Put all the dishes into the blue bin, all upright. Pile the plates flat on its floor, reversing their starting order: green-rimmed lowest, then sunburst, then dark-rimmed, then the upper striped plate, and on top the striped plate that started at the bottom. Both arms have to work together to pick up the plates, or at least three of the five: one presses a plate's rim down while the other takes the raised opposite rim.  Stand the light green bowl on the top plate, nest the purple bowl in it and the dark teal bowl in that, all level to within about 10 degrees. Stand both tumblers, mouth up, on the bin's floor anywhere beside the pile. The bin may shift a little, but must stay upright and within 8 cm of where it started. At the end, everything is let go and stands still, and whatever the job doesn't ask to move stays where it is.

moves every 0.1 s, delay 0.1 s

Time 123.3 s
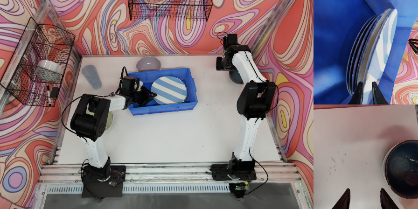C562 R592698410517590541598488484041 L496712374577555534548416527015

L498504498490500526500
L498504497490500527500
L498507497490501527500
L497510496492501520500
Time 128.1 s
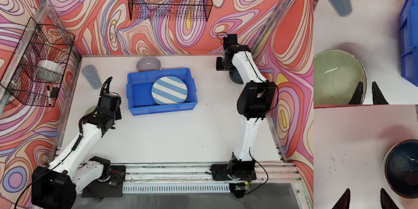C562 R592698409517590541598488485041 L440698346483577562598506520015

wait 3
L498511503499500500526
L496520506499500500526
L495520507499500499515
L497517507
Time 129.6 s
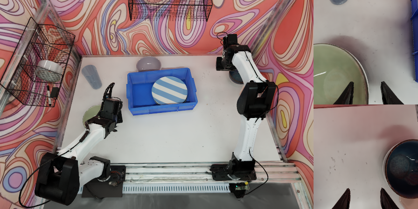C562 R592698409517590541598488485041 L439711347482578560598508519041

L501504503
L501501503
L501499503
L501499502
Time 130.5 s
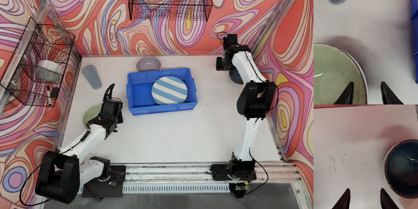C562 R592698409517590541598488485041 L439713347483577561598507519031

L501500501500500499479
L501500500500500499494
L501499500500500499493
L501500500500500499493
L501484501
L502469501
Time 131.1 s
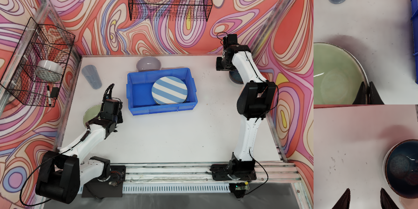C562 R592698409517590541598488485041 L439713347483578561598506519007

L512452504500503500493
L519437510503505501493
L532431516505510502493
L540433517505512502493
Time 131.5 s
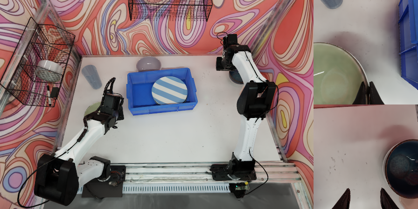C562 R592698409517590541598488485041 L444703349488580559599504514007

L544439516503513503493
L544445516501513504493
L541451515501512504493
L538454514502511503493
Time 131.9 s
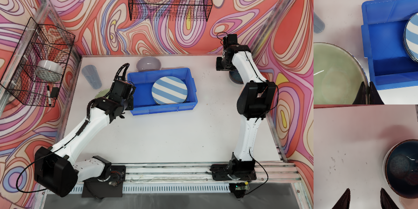C562 R592698409517590541598488485041 L461686354499579561600503498007

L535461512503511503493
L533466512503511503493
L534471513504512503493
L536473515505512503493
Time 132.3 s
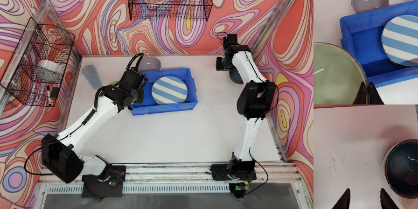C562 R592698409517590541598488485041 L474678358506580559599503486007

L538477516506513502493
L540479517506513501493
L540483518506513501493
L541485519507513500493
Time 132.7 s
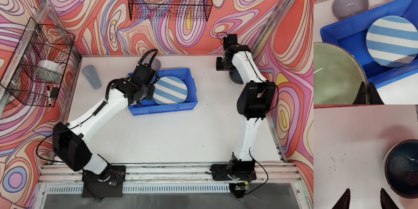C562 R592698409517590541598488485041 L486678362513582556596504473007

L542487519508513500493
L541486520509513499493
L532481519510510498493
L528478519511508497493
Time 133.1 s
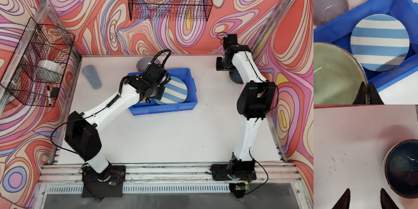C562 R592698409517590541598488485041 L498683364518584551592504461007

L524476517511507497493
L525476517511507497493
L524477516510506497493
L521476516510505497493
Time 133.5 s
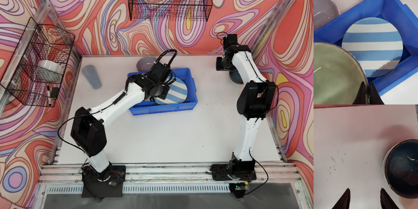C562 R592698409517590541598488485041 L504685366522584550589504455007

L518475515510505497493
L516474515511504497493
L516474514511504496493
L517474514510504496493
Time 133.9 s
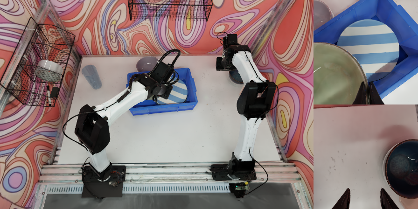C562 R592698409517590541598488485041 L507686367524584549587504451007

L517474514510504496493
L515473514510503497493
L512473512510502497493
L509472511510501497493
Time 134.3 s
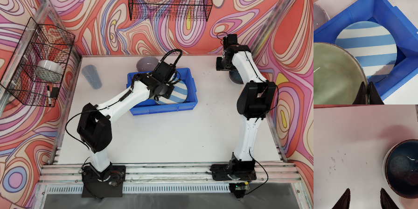C562 R592698409517590541598488485041 L509687368526584549586503449007

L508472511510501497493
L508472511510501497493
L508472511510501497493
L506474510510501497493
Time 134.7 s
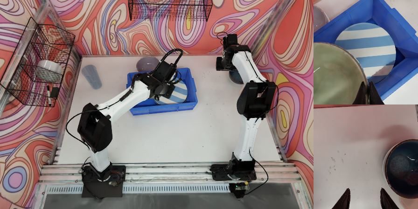C562 R592698409517590541598488485041 L510685369527583550586503448007

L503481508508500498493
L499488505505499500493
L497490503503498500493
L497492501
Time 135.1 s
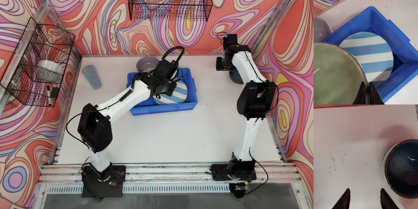C562 R592698409517590541598488485041 L512682371528579554585505448007

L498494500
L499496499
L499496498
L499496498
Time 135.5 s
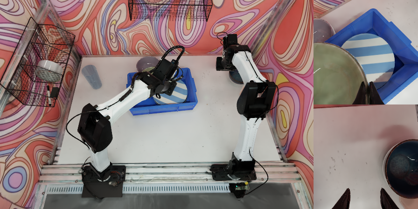C562 R592698409517590541598488485041 L512681371528579555586506449007

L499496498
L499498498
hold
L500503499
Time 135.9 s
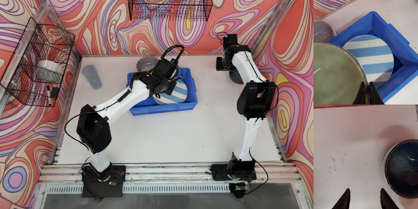C562 R592698409517590541598488485041 L512679371528578556586506449007

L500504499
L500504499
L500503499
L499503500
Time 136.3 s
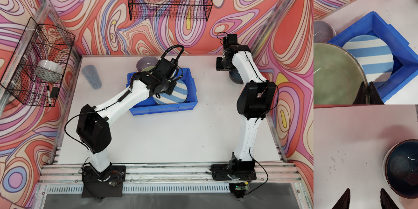C562 R592698409517590541598488485041 L512679371529578556586505449007

L499503500
L500503499
L513504503500503501493
L526504507500505500493
L539505511500506500493
L545511514499507500493
L542523512498507502493
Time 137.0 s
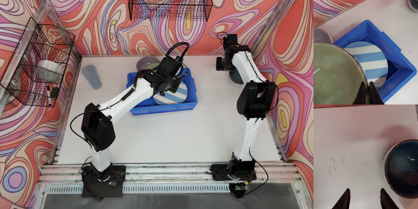C562 R592698409517590541598488485041 L519676373532576557584505446007

L538529510497507503493
L527537506497506503493
L520541504498506502493
L512543502498504501493
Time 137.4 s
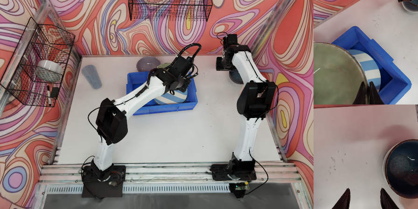C562 R592698409517590541598488485041 L530682376533577555582505443007

L509544503499504500493
L508541502499503500493
L508538503499503500493
L508533503499503500493
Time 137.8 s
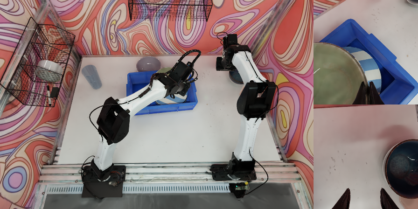C562 R592698409517590541598488485041 L530690376533577554581506442007

L507531503499503500493
L506531502499503500493
L505529501499503501493
L505529500498503501493
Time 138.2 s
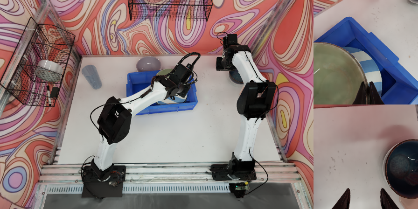C562 R592698409517590541598488485041 L531693376534576555581505442007

L505529500498503501493
L504530500498503501493
L504532500498503501493
L504530500498503501493
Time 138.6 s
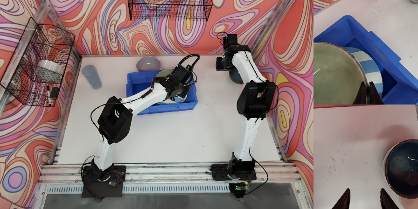C562 R592698409517590541598488485041 L531695376534576555581505442007

L504526500498503501493
L504523500498503501493
L504521500498503501493
L503521499498503501493
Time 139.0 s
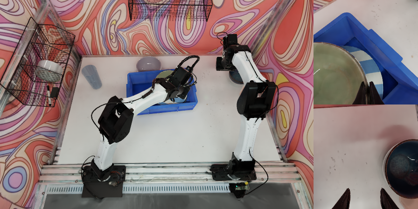C562 R592698409517590541598488485041 L531696377535576555581505442007

L503522499498503501493
L502520499498503502493
L501514499
L501505500
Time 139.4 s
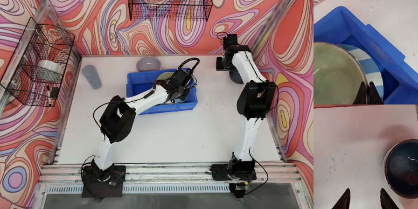C562 R592698409517590541598488485041 L532701376535577554580506440007

L499505499
L499505499
L498504499
L498504499
L499504498
L499504498
L499504498
L498504498
L499504498
L499504498
L499504498498499500523
L498504499498499500523
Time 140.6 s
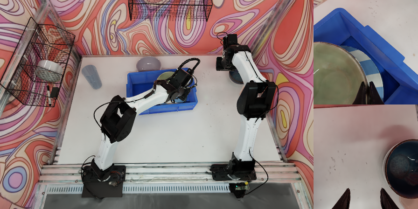C562 R592699409517590541598488485041 L532701377536576554579506439009

L498504499498499500518
L499503498
L499502498
L499502498
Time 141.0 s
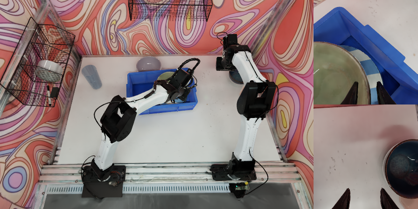C562 R592699409517590541598488485041 L532701377536577554579506439029

L494488492
L490475485
L483461483
L477446485501498499500
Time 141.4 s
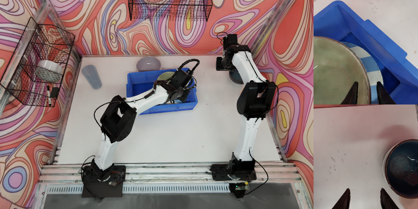C562 R592699409517590541598488485041 L531702375534579552580505440029

L473446499503496497500
L469457513502494497500
L465474524501492498500
L465482529500492499500
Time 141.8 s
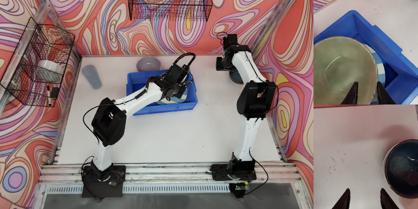C562 R592699409517590541598488485041 L524692375533578553582504443029

L470480530501493498500
L475478530502494497500
L476482530501494497500
L475489529500495498500
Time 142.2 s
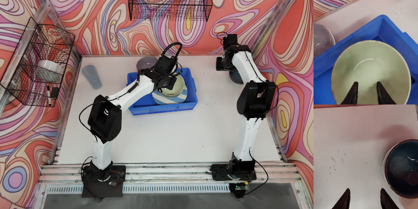C562 R592699409517590541598488485041 L513689386529577556588503452029

L473493530500494499500
L473493530500494499500
L474492530500495499500
L475492530501495498500
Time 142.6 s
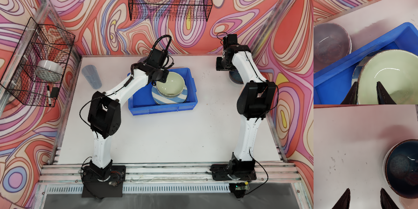C562 R592699409517590541598488485041 L503690396525578558592501460029

L475493529501495498500
L474495529501495499500
L475496530501495499500
L475497530501495499500
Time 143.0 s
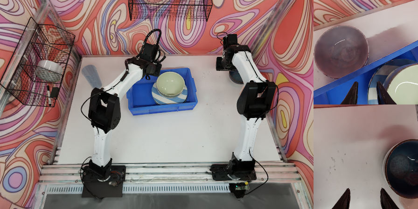C562 R592699409517590541598488485041 L494691405521578559595499468029

L475498530500495499500
L474499529500495499500
L474500529500495498500
L474502528500495498500
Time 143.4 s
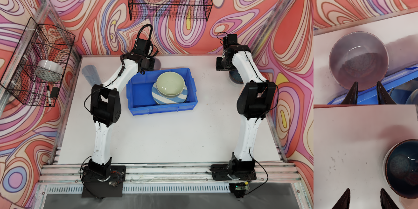C562 R592699409517590541598488485041 L485694416517578560597498475029

L475502528500494498500
L477501526500495499500
L484498518500496499500
L487497514500497499500
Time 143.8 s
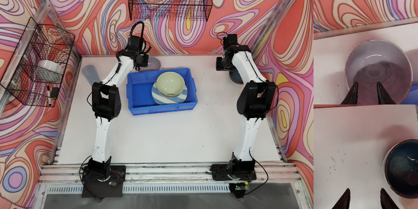C562 R592699409517590541598488485041 L476698425514578561598496482029

L489495512500497499500
L490494513
L492495510501498499500
L491496507
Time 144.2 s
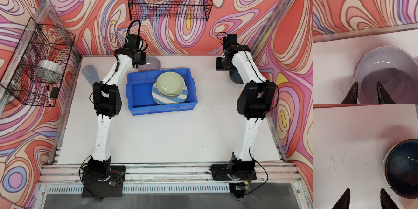C562 R592699409517590541598488485041 L473699429512578561599496485029

L492496506500498499500
L493494508
L494493508
L494494507500499499500
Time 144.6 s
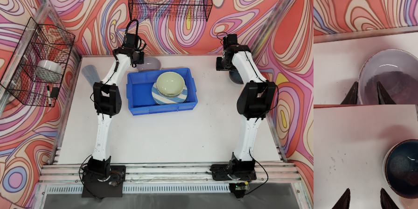C562 R592699409517590541598488485041 L470700432512578561599495488029

L495494505
L496494502
L498494499
L499492499
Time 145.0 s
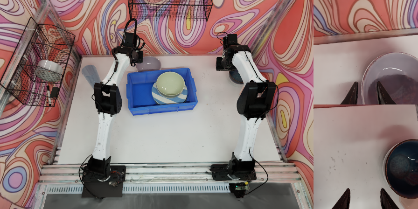C562 R592699409517590541598488485041 L469701433511578561599495489029

L500492500
L500492500
L500492501
L500495501
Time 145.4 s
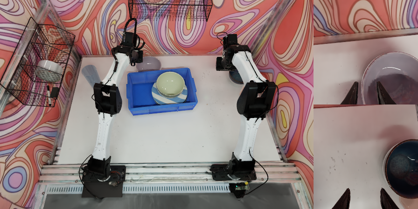C562 R592699409517590541598488485041 L469700433512578561599494488029

L499498500
hold
L499502500
L500502500
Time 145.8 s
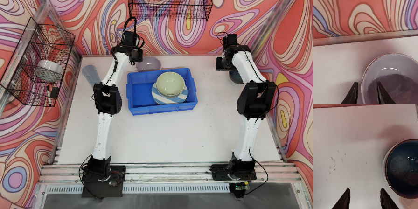C562 R592699409517590541598488485041 L469698433512578561599494488029

L500502499
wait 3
L500513502502504500513
L499522505504507500513
L499517506505508500507
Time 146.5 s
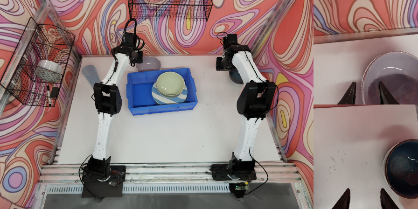C562 R592699409517590541598488485041 L469705432512580559599494488037

L500495511510506499500
L503478516513505498500
L504481513512504498500
L504479510510503499500
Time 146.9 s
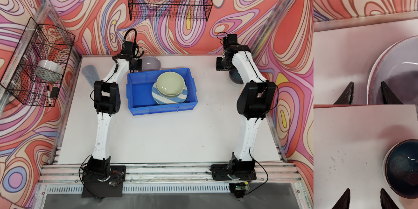C562 R592699409517590541598488485041 L467716432514581556598494484041

L504478509509503499500
L503477508509502499500
L502481506507502500500
L501484504506501500500
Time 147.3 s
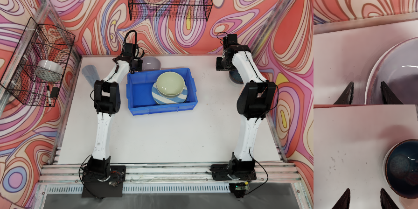C562 R592699409517590541598488485041 L468718433516579559598493482041

L501485504506501500500
L501486503505501500500
L500484502504501501500
L501481502504501501500
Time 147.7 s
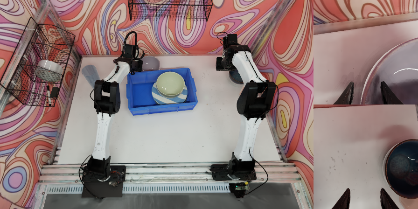C562 R592699409517590541598488485041 L468719434517578560598493482041

L501481502504501501500
L500481502504501501500
L500481502504501501500
L500481502504501501500
L500483502504501500500
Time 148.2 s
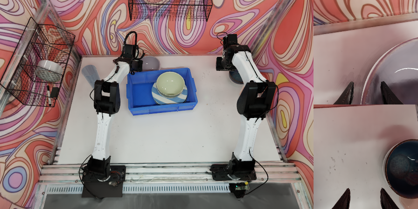C562 R592699409517590541598488485041 L468718434517578561598494481041

L499488502
L500494502
L500497502
L500498502
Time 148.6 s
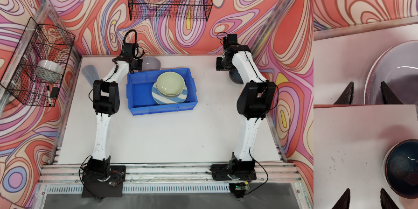C562 R592699409517590541598488485041 L468715434517576562598494480041

L500498502
L500498501
L500498501
hold
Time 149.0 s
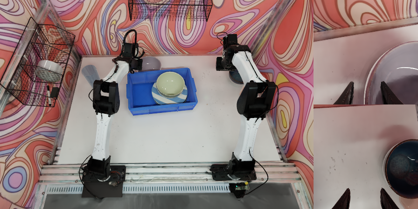C562 R592699409517590541598488485041 L468715434517576563598494480041

hold
hold
L500499500500499500460
L500499500500499500460
L500499500500499500480
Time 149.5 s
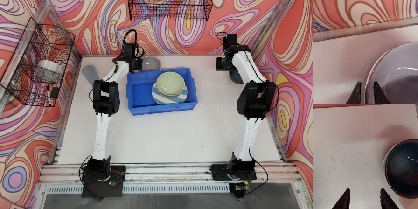C562 R592699409517590541598488485041 L468715434517576563598495480015

L501499500500500499491
L501499500500500499491
L501499500500500499491
L498495507
L495492513
L492481515
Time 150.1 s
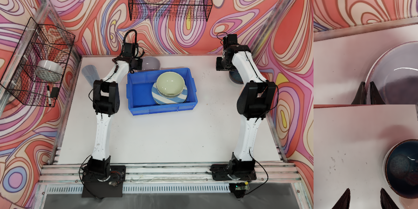C562 R592699409517590541598488485041 L468714434517577562598495480010

L489475516
L488473506
L489472499500501499491
L491469491501502498491
